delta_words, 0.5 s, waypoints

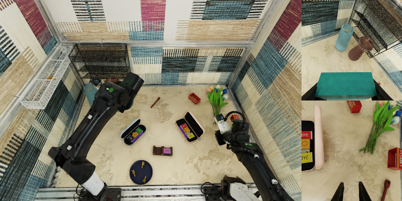R 369 752 394, -2 71 70, 94 -23 26, 24. L -186 513 448, -51 57 64, 59 -31 75, 69. Camera 875, -1 77 63, 100 1 0

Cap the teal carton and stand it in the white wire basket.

R right 57 down 8 near 10 tipnear 8 cw 12 tipleft 4 close 1 L left 60 up 42 near 21 tipaway 1 ccw 7 tipleft 11 close 6
